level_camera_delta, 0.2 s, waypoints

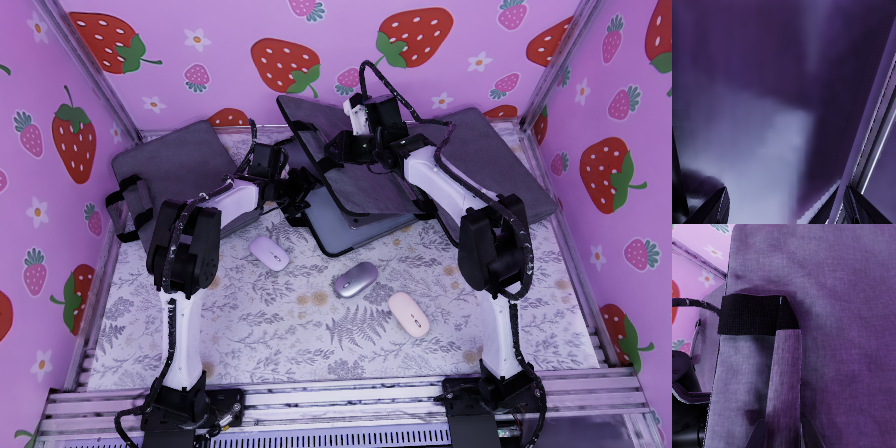R -20 725 610, -70 55 45, 71 61 35, 20. L -73 871 584, 64 68 36, 56 -73 39, 69. Camera 910, -1 87 49, 100 2 0

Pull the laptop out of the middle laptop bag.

R499499499499498501480 L511497503506500497514
